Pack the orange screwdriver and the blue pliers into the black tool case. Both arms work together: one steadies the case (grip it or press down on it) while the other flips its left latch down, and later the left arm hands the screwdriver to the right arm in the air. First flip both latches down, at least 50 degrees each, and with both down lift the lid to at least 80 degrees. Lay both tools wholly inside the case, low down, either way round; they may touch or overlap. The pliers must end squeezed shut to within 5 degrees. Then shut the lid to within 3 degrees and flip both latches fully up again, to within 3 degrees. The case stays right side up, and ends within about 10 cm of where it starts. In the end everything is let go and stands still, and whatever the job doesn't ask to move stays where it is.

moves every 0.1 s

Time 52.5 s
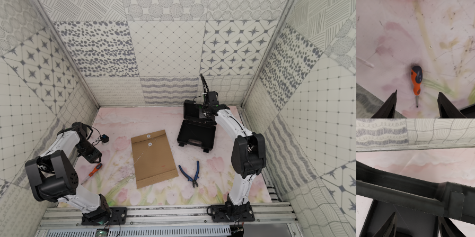C550 R545677408503576565600499496056 L387703342500600500581500442056

R507500525499498499494
R506499522498498499494
R504496522499498499494
R503493521501499499494
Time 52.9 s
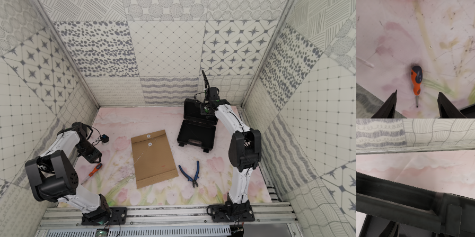C550 R547677413503578563600499496048 L387703342500600500581500442056

R498494511501499500494
R493495503502498500494
R495495495502500499494
R498493489502502498494
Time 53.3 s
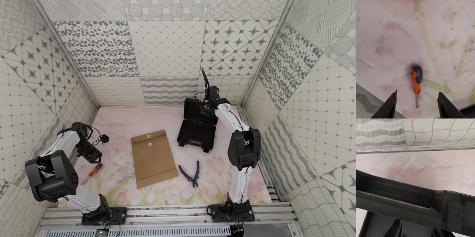C550 R547677413503579562600499497040 L387703342500600500581500442056

R491491468500501498494
R484485452499499499494
R476492439494496502494
R472502436490493504494
